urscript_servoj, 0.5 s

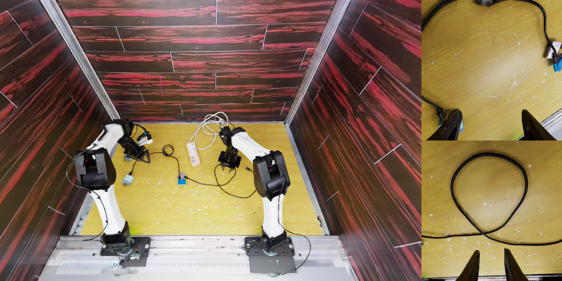R joints 22 116 94 -71 -9 40, 330 -138 91, -12 12 -98, -31 -95 -8, 29. L joints 6 119 102 -80 17 32, 376 293 108, -10 -29 -95, -41 -86 31, 69. Camera -128 -64 891, 63 1 -78, 0 -100 -1
servoj([0.3772, 2.0193, 1.6320, -1.2457, -0.1622, 0.6976]) # right
rq_move(175) # right
servoj([0.1003, 2.0831, 1.7886, -1.3916, 0.3045, 0.5594]) # left
rq_move(67) # left

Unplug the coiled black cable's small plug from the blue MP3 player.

servoj([0.5642, 2.1182, 1.7901, -1.2006, -0.1956, 0.7332]) # right
rq_move(179) # right
servoj([0.1422, 2.0042, 1.6383, -1.3725, 0.5671, 0.4612]) # left
rq_move(66) # left
